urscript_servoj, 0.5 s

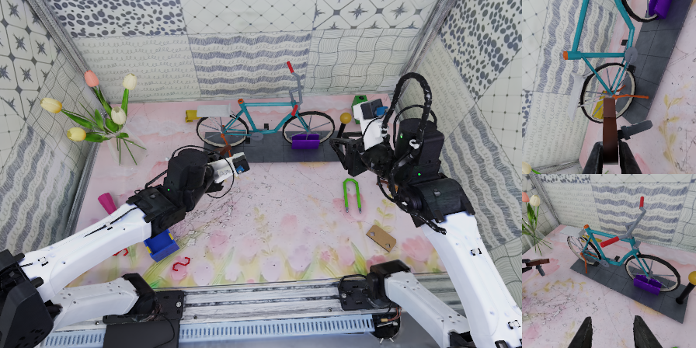R joints 8 48 55 -30 -21 1, 283 -194 320, 78 50 -38, 48 -86 -16, 30. L joints -45 66 44 -4 -24 55, 318 99 225, 85 -28 -44, -51 -29 -81, 12. Camera -117 2 858, 51 -2 -86, -5 -100 -1
servoj([0.1453, 0.8304, 0.9571, -0.5229, -0.3646, 0.0102]) # right
rq_move(167) # right
servoj([-0.7779, 1.1567, 0.7704, -0.0723, -0.4179, 0.9528]) # left
rq_move(221) # left

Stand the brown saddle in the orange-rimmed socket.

rq_move(168) # right
servoj([-0.5218, 1.3948, 0.9130, 0.3535, 0.1021, 1.3770]) # left
rq_move(255) # left
